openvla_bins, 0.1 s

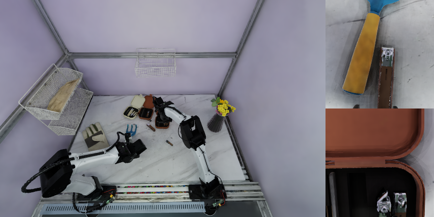R 15 92 1021, 3 39 92, 100 2 -4, 10. L -198 268 854, -14 17 97, 97 -15 17, 30. Camera 883, 0 -63 -78

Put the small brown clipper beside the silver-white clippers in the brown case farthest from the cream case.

128 129 129 128 128 128 0 128 127 132 129 129 128 83
